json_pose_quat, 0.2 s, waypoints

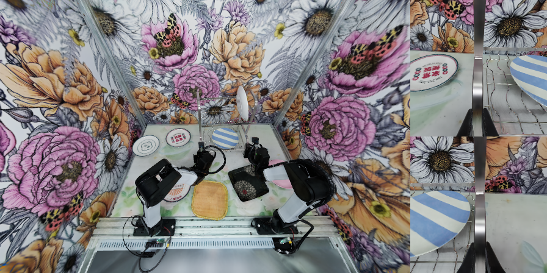R 435 -235 117, 97 8 -24, 8 -100 0, 12. L 403 74 119, 97 7 -24, 8 -100 1, 12. Camera -65 57 796, 65 -1 -76, -1 -100 0
{"right": {"position": [0.435, -0.235, 0.117], "rotation": [0.026, -0.787, -0.029, -0.616], "gripper": 0.012}, "left": {"position": [0.403, 0.074, 0.119], "rotation": [0.020, -0.786, -0.034, -0.617], "gripper": 0.012}}

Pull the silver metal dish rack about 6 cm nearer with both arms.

{"right": {"position": [0.404, -0.236, 0.114], "rotation": [0.028, -0.789, -0.035, -0.613], "gripper": 0.000}, "left": {"position": [0.375, 0.077, 0.115], "rotation": [0.031, -0.788, -0.030, -0.614], "gripper": 0.000}}
